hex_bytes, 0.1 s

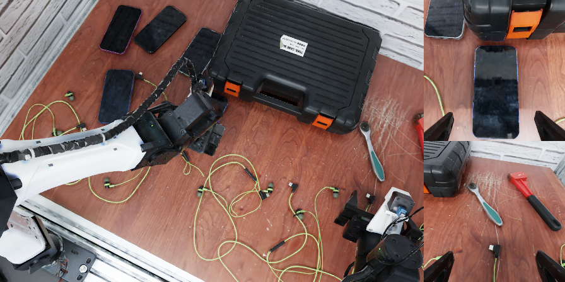R 353 687 80, 41 47 78, 91 -13 -40, 95. L -26 699 267, 23 83 50, 91 0 -42, 95. Camera 758, 1 95 30, 100 -1 0

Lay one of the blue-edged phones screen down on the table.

8008008008008008000007D880B8658007F6814000
